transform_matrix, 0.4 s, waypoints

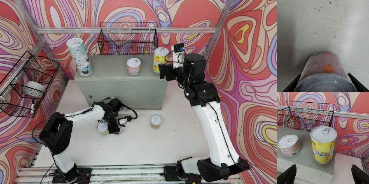R 378 -216 467, 93 23 -28, 24 -97 0, 92. L 263 77 42, 1 -16 -99, -99 -15 1, 74. Camera -119 -64 880, 63 -1 -78, -2 -100 -1
right matrix: 0.273 0.235 0.933 0.378 0.065 -0.972 0.226 -0.216 0.960 -0.002 -0.281 0.467; gripper: 0.092
left matrix: 0.147 -0.989 0.010 0.263 -0.977 -0.147 -0.156 0.077 0.156 0.013 -0.988 0.042; gripper: 0.074

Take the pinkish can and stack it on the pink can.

right matrix: 0.278 0.238 0.931 0.377 0.069 -0.971 0.228 -0.216 0.958 0.001 -0.286 0.467; gripper: 0.093
left matrix: 0.150 -0.989 0.006 0.261 -0.976 -0.149 -0.157 0.072 0.156 0.018 -0.988 0.106; gripper: 0.058
